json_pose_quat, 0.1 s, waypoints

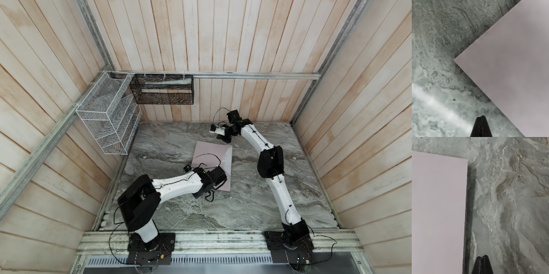R 554 -18 63, 27 56 -78, 96 -15 23, 0. L 233 104 64, 41 18 -90, 62 -78 12, 0. Camera -126 72 876, 65 -1 -76, -1 -100 1
{"right": {"position": [0.554, -0.018, 0.063], "rotation": [0.118, -0.693, -0.642, -0.306], "gripper": 0.000}, "left": {"position": [0.233, 0.104, 0.064], "rotation": [0.016, -0.914, -0.334, -0.228], "gripper": 0.000}}

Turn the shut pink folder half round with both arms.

{"right": {"position": [0.566, -0.011, 0.042], "rotation": [0.062, -0.646, -0.690, -0.320]}, "left": {"position": [0.228, 0.105, 0.049], "rotation": [-0.042, -0.876, -0.456, -0.152]}}
